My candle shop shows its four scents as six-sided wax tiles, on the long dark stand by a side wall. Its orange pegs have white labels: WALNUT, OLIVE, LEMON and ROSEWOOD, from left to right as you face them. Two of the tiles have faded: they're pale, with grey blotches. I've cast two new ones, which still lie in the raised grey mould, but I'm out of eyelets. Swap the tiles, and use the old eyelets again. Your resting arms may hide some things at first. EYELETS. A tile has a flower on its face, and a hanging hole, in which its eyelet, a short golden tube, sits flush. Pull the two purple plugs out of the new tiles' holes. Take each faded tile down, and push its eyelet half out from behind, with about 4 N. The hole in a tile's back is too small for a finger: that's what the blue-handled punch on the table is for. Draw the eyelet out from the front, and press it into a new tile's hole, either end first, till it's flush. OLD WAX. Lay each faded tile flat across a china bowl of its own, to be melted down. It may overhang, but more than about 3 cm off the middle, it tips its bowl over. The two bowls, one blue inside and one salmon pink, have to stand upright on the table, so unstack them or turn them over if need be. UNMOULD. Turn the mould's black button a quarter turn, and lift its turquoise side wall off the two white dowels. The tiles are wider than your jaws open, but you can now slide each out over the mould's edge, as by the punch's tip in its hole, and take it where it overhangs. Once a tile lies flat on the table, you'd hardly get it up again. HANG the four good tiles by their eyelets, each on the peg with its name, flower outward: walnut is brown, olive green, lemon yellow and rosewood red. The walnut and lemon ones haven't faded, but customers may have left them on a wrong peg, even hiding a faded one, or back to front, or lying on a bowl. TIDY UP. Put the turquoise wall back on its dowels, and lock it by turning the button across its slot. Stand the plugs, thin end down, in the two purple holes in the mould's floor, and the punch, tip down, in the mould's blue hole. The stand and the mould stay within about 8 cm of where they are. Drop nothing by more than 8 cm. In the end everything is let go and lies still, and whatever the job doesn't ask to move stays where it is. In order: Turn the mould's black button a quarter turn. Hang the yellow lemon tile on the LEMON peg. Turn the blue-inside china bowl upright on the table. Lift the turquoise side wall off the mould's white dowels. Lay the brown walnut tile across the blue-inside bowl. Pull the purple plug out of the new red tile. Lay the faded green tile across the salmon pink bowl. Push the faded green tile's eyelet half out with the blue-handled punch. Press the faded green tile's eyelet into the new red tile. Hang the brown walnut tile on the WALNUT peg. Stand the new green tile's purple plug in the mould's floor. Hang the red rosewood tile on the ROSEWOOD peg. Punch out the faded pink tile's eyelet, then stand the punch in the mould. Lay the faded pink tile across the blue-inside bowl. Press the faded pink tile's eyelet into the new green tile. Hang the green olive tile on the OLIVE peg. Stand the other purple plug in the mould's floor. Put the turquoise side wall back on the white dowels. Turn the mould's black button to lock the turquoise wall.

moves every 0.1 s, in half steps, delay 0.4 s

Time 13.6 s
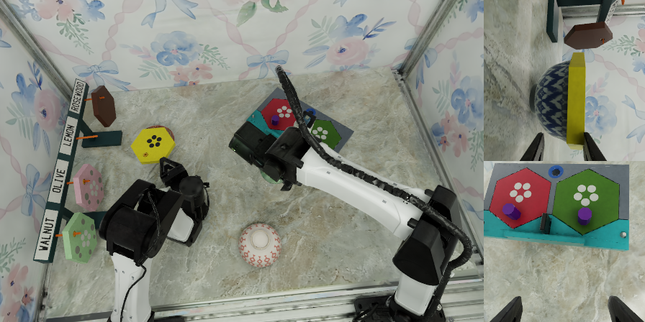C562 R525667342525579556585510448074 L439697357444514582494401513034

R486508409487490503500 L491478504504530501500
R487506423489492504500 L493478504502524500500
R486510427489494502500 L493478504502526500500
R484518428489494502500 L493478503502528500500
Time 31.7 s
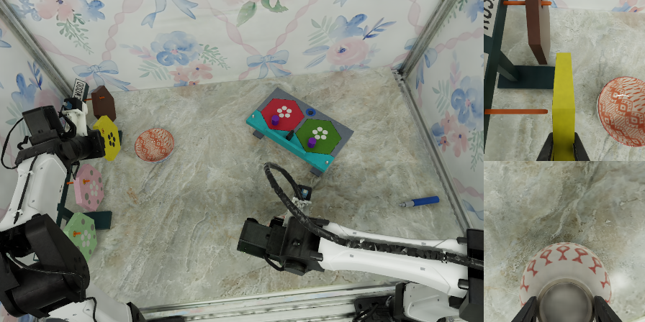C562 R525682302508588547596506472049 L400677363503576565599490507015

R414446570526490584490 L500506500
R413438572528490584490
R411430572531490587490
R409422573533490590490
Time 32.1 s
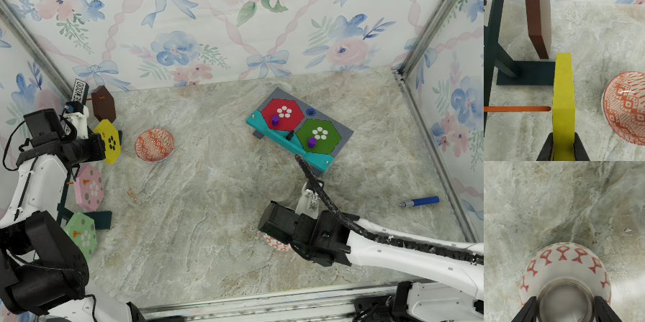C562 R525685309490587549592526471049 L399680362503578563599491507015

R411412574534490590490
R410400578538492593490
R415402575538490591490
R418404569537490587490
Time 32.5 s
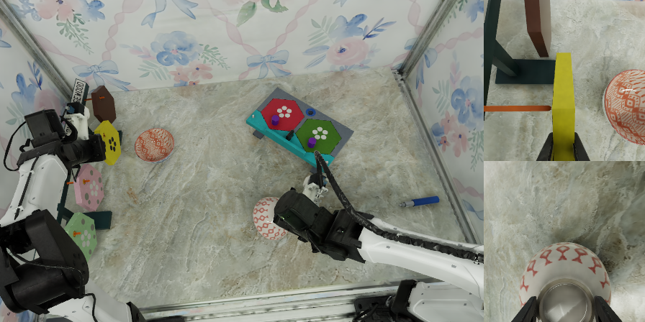C562 R522690316470581551582549471049 L399681362503578563599491506015

R426404563534490582490
R435402551532490573490
R446402537529492560490
R452400530531492554490
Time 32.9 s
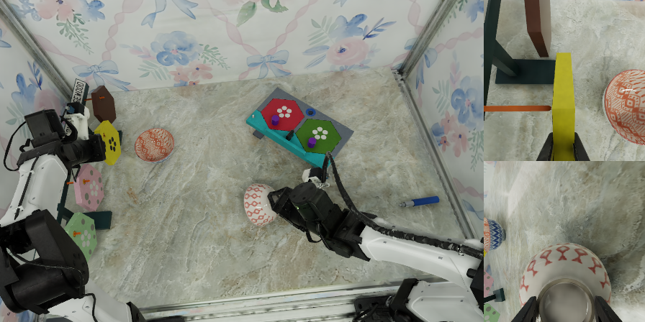C562 R517690325450565557565572475049 L399681362503578563599491506015

R456400529531492552490
R459400534531494552490
R463400535531496552490
R464396533531496552490
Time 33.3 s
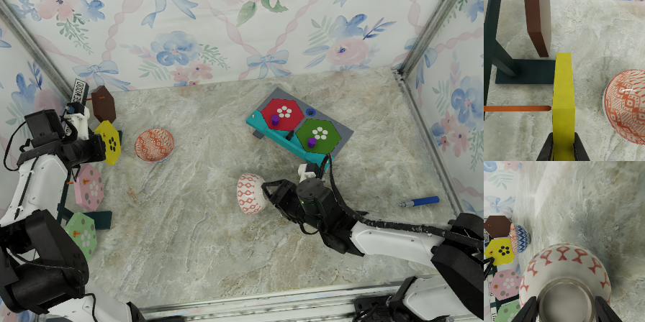C562 R512690331438552559550584477049 L399681362503578563599491506015

R465396529531494550490
R468394521530494546490
R474394516532494540490
R476394513531494536490
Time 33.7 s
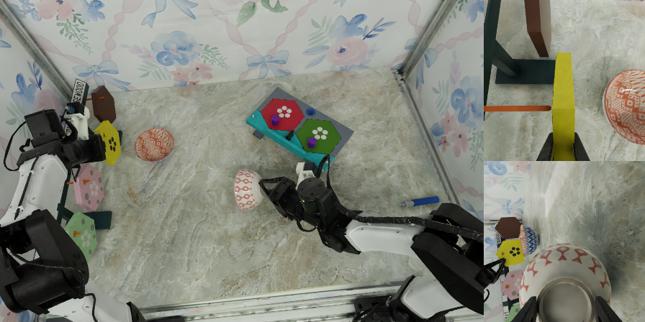C562 R510691334434546560541588478049 L399681362503578563599491506015

R477400511529494533490
R479404512528496531490
R479406510526496531490
R481412510526496529490
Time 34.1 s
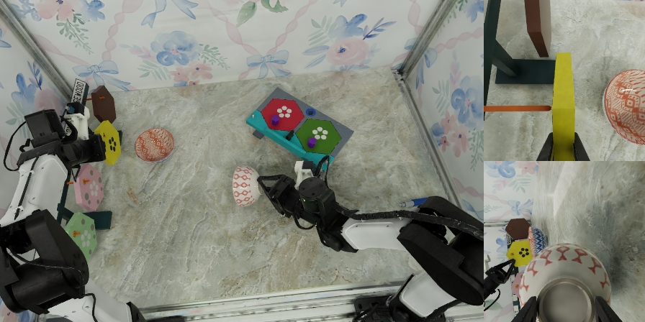C562 R509690335431540561535591480049 L399681362503578563599491506015

R483418510525496526490
R488426509521498523490
R492436508518500519490
R494446507515500516490
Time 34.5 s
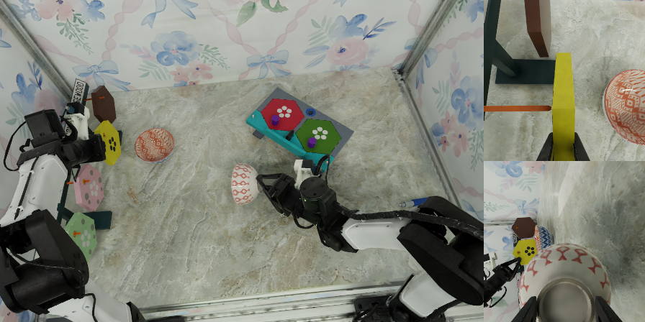C562 R508688336429536561532593482049 L399681362503578563599491506015

R494456507513500513490
R497470505510500509490
R499486504505500505490
hold
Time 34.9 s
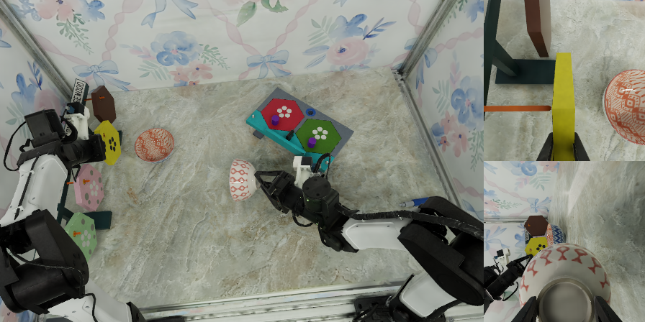C562 R507683336426529561527596487049 L399681362503578563599491506015

hold
R500506498
R500506498
R500506498
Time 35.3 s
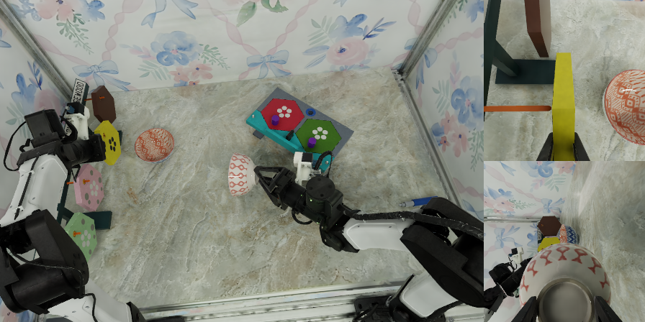C562 R506678337425521563521597492049 L399681362503578563599491506015

R498506500
R500504500
R500504500 L496500499
R500504500 L492500498
R500504500 L488500497
R500504500 L486502497
R500504500 L482504496
R500504500 L481508495
R500504500 L485510494
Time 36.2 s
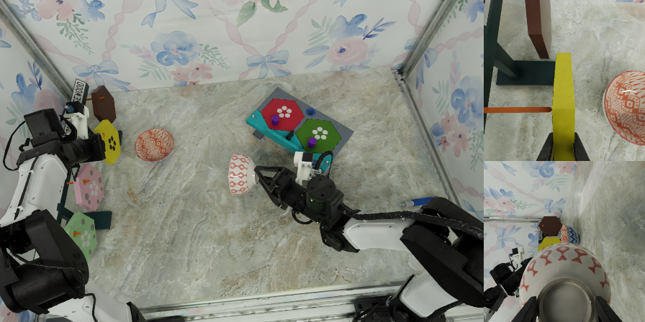C562 R506678337425521563521597492049 L399680363503577563599491506015

L485512494
L485512494
L485512494
L485512494
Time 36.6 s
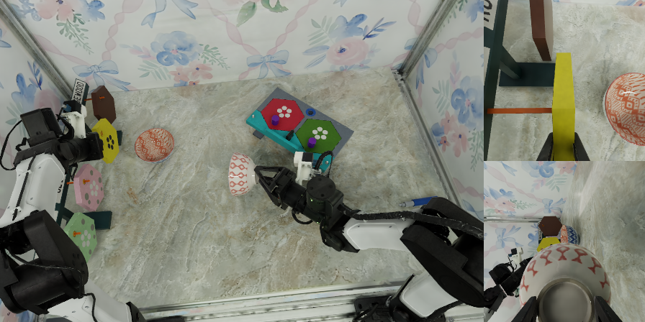C562 R506678337425521563521597492049 L398679363504577564599490506015

L487512495
L487510495
L489508495
L492504498
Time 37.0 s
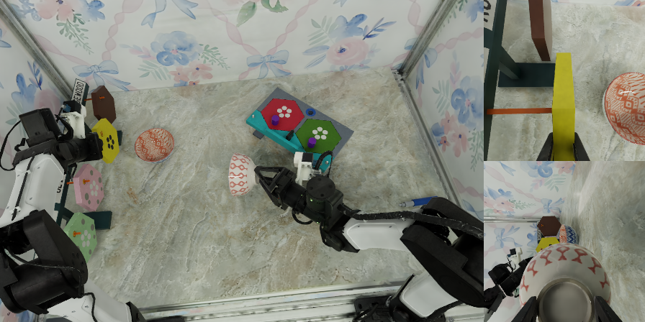C562 R506678337425522563522597492049 L398679363505577564599490505015

hold
L506498501
L508498502
L508498502
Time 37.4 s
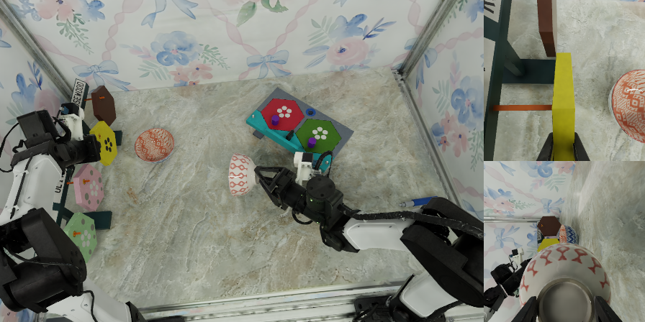C562 R506678337425522563522597492049 L396681362503578563599490507015

L506498501
L506498501
L506498501
L504498501
hold
L496498499
L490498500
L486498499
L484500500
L477500501
L473502500
L480502499
L488502499
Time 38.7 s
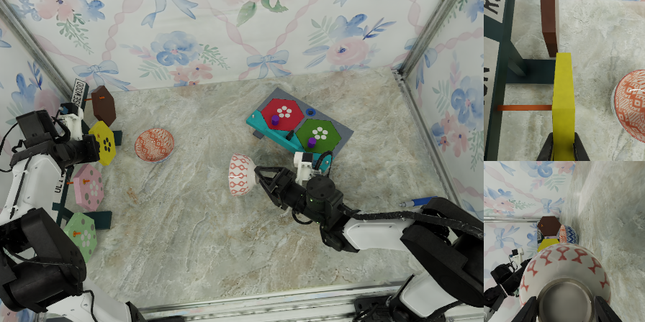C562 R506678337425522563522597492049 L395681362503578563599491507015

L494500501
L496500501
L496500501
L496500501
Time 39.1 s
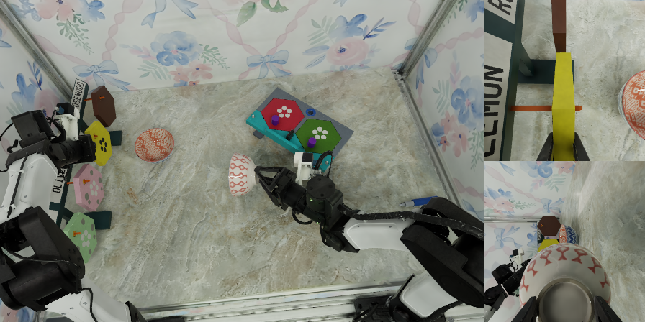C562 R506678337425522563522597492049 L392681362502578562599492507015

L496500501
hold
hold
hold
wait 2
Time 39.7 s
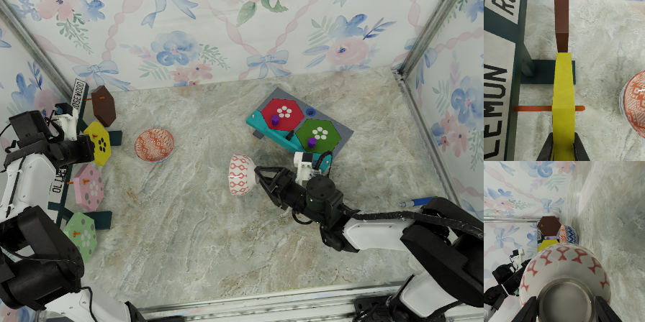C562 R506678337425522563522597492049 L392681362502578563599491507015

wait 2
L500500500502502500525
L500500500502502500525
L500500500500500500520
L499506494
